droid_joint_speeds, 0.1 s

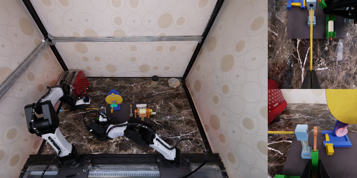R joints 72 135 88 -1 59 44, 294 152 61, 92 7 -39, 7 -100 -1, 9. L joints 13 106 79 -68 27 102, 326 309 109, 3 -47 -88, -100 -6 0, 3. Camera -127 -56 885, 64 -1 -77, -1 -100 0

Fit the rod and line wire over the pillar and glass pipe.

[0.00, 0.00, 0.00, 0.00, 0.00, 0.00, 1.00, -0.04, -0.01, -0.01, 0.02, 0.00, -0.03, 1.00]
